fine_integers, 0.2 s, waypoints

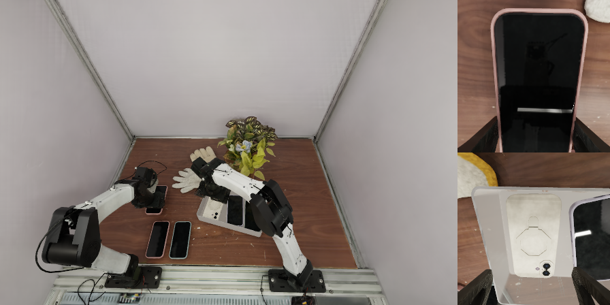R 299 16 84, 8 6 -100, -25 -97 -8, 85. L 287 294 45, 22 2 -98, 2 -100 -2, 74. Camera -111 -77 880, 65 3 -76, 2 -100 -2
29930,1606,8403,-30464,3911,-1034,8519,28712,29429,4533,-31049,-309,-3385,7426

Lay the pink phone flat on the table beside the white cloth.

30189,1866,6696,-30401,3929,-1074,8519,28639,29430,2895,-31070,-276,-3288,3344
